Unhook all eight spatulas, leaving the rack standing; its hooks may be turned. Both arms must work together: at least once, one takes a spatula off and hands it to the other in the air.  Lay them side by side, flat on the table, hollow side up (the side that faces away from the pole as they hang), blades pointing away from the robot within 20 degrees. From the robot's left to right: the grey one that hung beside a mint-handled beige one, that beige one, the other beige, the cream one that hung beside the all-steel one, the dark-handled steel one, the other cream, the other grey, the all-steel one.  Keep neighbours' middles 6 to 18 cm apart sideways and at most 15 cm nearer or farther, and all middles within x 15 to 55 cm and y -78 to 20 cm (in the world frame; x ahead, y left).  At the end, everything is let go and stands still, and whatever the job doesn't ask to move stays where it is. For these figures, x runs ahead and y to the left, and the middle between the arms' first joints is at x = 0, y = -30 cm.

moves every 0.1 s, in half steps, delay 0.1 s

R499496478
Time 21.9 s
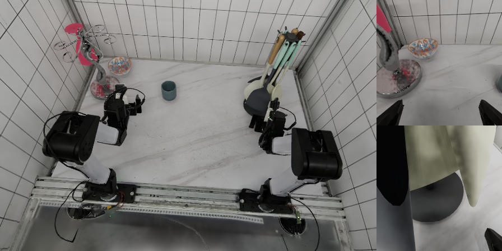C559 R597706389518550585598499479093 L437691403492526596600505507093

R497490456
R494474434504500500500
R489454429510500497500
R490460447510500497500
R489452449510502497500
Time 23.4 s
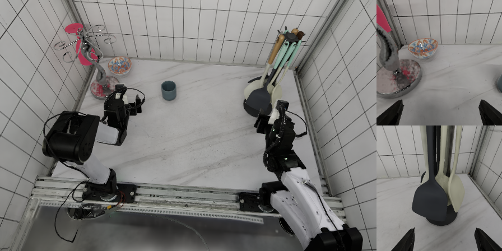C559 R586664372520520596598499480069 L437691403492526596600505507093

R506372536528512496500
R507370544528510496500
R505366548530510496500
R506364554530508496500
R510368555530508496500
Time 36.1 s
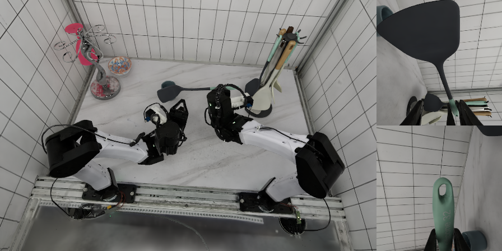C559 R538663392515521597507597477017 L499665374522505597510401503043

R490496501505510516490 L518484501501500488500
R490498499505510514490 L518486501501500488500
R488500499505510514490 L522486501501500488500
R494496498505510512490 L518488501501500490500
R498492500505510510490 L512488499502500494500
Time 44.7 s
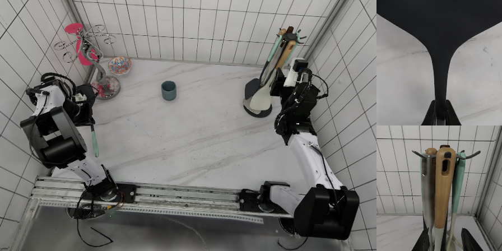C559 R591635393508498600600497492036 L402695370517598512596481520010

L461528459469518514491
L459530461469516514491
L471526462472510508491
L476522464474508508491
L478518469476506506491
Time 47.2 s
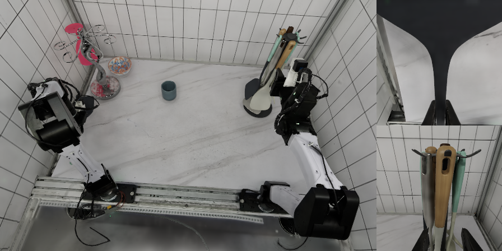C559 R591635393508499600600497492036 L390704366500599486600501504010

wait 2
R503500514 L500518500
R504500530500500502500 L500536500
R505496542 L500550500
R505482546 L500560500
R505468546510500501500 L498552502
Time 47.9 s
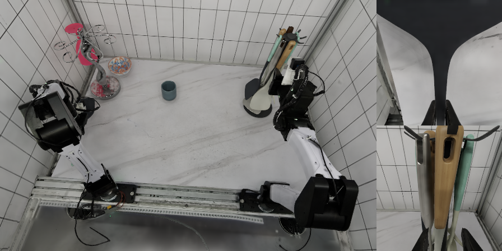C559 R591639399508505600600497492036 L391709365501599485600500504010

R505464546510500501500 L496544504
R504466536510500501500 L496528506
R504470526510500501500 L498518504
R505474514510490503500 L500512502500500502523
R507474508510480503500 L502512498500500500523
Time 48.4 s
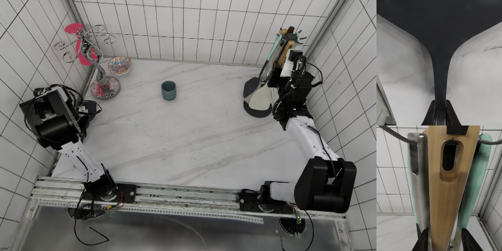C559 R592638406507504600600497493036 L390713366500599487600501504014

R508474503508468503487 L502512498500500500518
R504474502508458501487 L504512496
R500474502508452501493 L504504496
R496476502508448501500 L502496498
R490476501508444501500 L502486500
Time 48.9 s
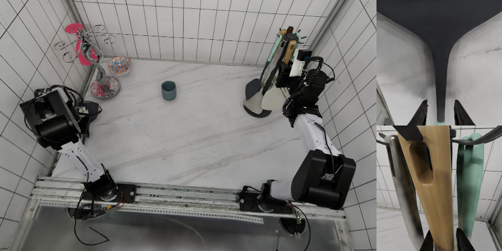C559 R596638407486504599599499514024 L390714365500599487600501505032

R488476501508442501500 L500478500
R488476499506446502500 L500466500
R488476497506448500500 L500454502
R485478493506464500500 L504438506508494493500
R485482493506476500500 L510426503515488487500
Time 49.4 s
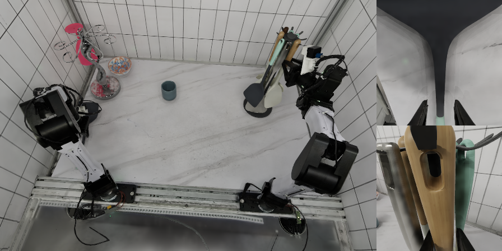C559 R597637409458502591591501542024 L390711365501599485600500505032

R485486493506486500476 L526412504525480478500
R492488495504492500476 L544406505530474472500
R497486490496496496482 L567410508534472466513
R501482482487498491482 L579416511536472464513
R508478473479498487482 L587426510534472464507
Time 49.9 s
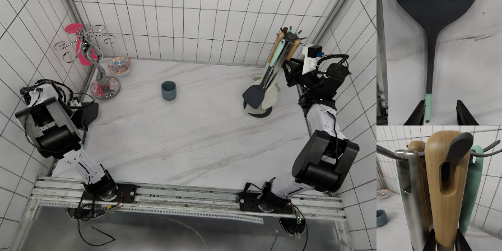C559 R596636408453504588588502547019 L395697366514599503597486519044

R512478465479500485490 L587440506530474464500
R510480463483500487490 L576454503522478468500
R509484457483500489490 L554470504514486477500
R507488457485500489490 L534478506511494485500
R503484462489498491490 L522486505507498489500
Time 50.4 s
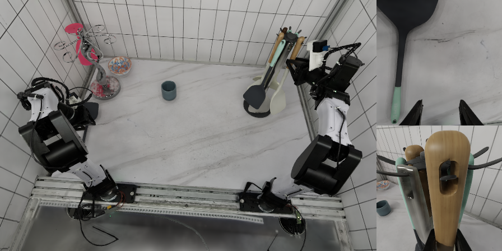C559 R599634404454518587589502546019 L404691366526595517591470529044

R503482462495498492490 L518486503508500493500
R502480464 L516486503506500496500
R500478466504496496490 L514488503506500496500
R500474468506496496490 L510488503506502498500
R498472468506496496490 L510492501
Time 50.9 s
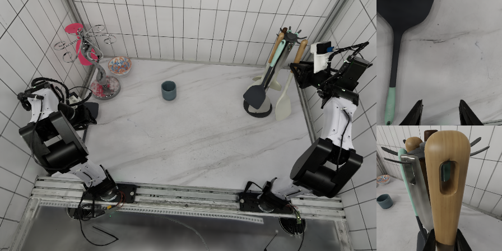C559 R601634400455522586589503545019 L406689366528594519590467529044

R498472468506496496490 L506496500
R494470472506496496490 L504500500
R493470478508496495490
R491470483508496495490
R491472485508496495490
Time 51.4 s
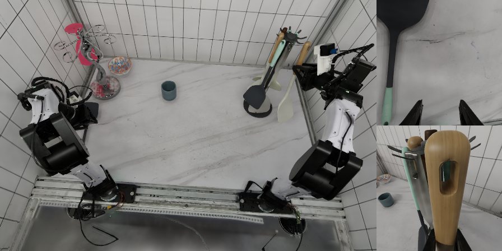C559 R602634398455523586589504545019 L407689366529594520590466528044

R491472485508496495490
R491472485508496495490
R491474487508498495490
R493482492506498496490
R498494498
